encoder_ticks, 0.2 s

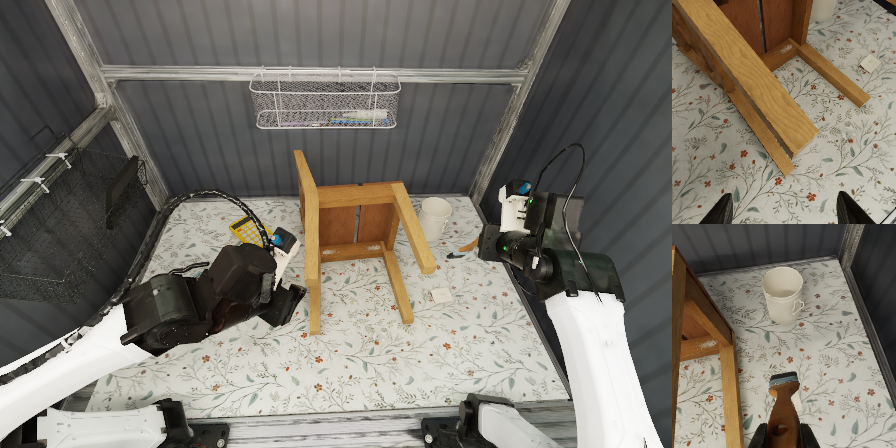R joints -8 59 73 -52 -3 0, 296 -337 322, 79 -5 -61, -10 -99 -5, 18. L joints -59 63 70 -50 -19 -17, 205 69 291, 63 -43 -64, -56 -83 0, 58. Camera -121 -5 805, 68 -3 -73, -2 -100 2
1954,2717,2879,1461,2010,2052,18,1372,2769,2848,1484,1831,1860,58

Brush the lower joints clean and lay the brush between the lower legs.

1965,2642,2836,1382,2005,2053,0,1372,2769,2848,1484,1831,1860,58
